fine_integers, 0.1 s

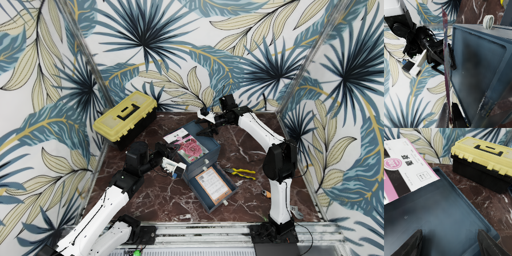R 417 18 236, -3 89 -45, 100 6 5, 71. L 276 112 284, 65 -71 -26, -20 17 -97, 2. Camera -114 62 894, 63 -2 -78, -1 -100 1
41674,1841,23619,-14782,-16105,-9625,7137,27601,11217,28370,-8277,20422,-15802,217

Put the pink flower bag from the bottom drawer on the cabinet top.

41886,1655,22165,-15167,-15907,-9122,7146,27836,11772,27328,-7586,20756,-15986,0
